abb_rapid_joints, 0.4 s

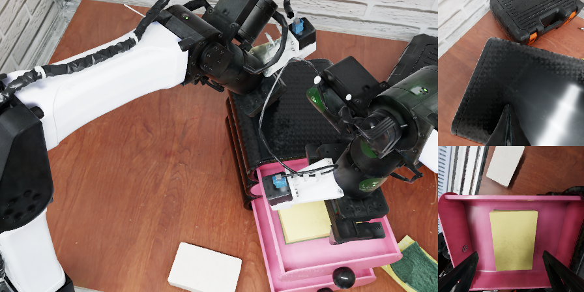R joints 45 89 82 -78 -7 -66, 190 -84 186, -3 16 -99, 94 35 3, 92. L joints -33 101 88 -40 12 16, 368 15 201, 37 -50 -79, -80 -60 0, 0. Camera -101 24 766, 53 9 -84, 18 -98 1
T_ROB_R: MoveAbsJ [45.5,88.6,82.2,-77.7,-7.4,-65.5], vmax, fine, tool0;
T_ROB_R: g_MoveTo 91.8;
T_ROB_L: MoveAbsJ [-33.4,101.0,88.2,-40.2,11.6,15.8], vmax, fine, tool0;
T_ROB_L: g_MoveTo 0.0;

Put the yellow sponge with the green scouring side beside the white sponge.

T_ROB_R: MoveAbsJ [44.6,91.8,83.8,-78.0,-8.6,-66.8], vmax, fine, tool0;
T_ROB_R: g_MoveTo 93.0;
T_ROB_L: MoveAbsJ [-33.6,102.0,88.1,-41.6,10.9,15.9], vmax, fine, tool0;
